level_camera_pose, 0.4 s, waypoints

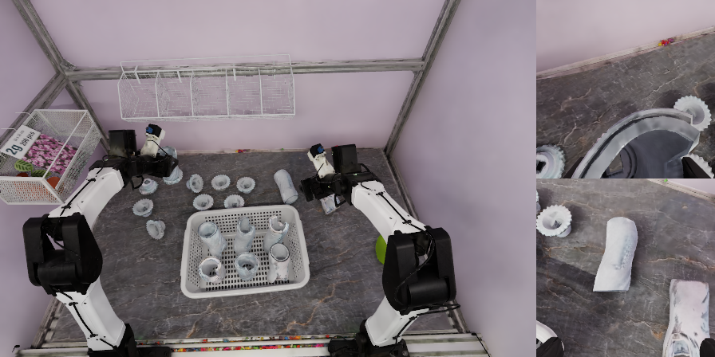R 140 702 564, -35 73 60, 89 5 46, 88. L -333 675 639, 29 62 73, 94 -5 -33, 55. Camera 876, -1 77 64, 100 1 0
R535675391465573560589505546088 L417669410529562573594495467055

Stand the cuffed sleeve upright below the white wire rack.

R548689391481588543592501539089 L407682418517564574597500477014
